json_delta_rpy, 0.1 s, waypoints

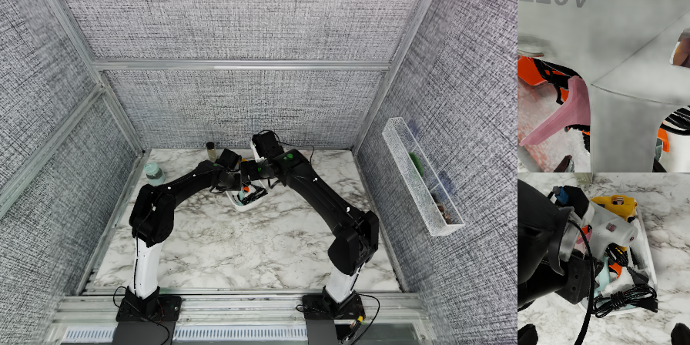R 390 -46 262, 54 35 -76, 34 -92 -19, 88. L 453 46 87, 41 -19 -89, -11 -98 16, 47. Camera -126 -52 881, 63 -1 -77, -1 -100 0

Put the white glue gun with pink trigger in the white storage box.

{"right": {"position": {"x": 0.0, "y": 0.1, "z": 0.3}, "rotation": {"roll": 0.3, "pitch": 0.2, "yaw": 0.0}, "grip": 1.00}, "left": {"position": {"x": -23.7, "y": 22.9, "z": 70.5}, "rotation": {"roll": -3.4, "pitch": -1.3, "yaw": 0.0}, "grip": 0.63}}
